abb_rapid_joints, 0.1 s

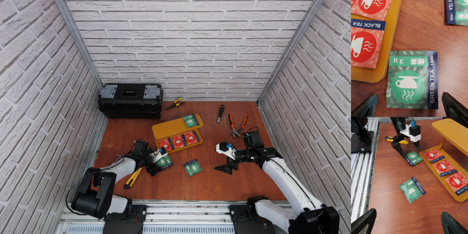R joints 10 62 47 -49 -50 -58, 207 -140 185, 15 80 -58, 98 -19 -1, 89. L joints -15 80 29 -11 25 41, 252 160 27, 29 -52 -80, -88 -47 -2, 88. Camera -115 62 931, 61 0 -79, 0 -100 0
T_ROB_R: MoveAbsJ [10.3,62.0,46.6,-48.8,-49.7,-57.9], vmax, fine, tool0;
T_ROB_R: g_MoveTo 88.7;
T_ROB_L: MoveAbsJ [-15.1,80.2,29.0,-10.7,24.9,40.9], vmax, fine, tool0;
T_ROB_L: g_MoveTo 88.4;

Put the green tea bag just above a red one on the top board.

T_ROB_R: g_MoveTo 88.8;
T_ROB_L: MoveAbsJ [-15.4,79.6,29.3,-10.4,27.3,40.9], vmax, fine, tool0;
T_ROB_L: g_MoveTo 88.8;
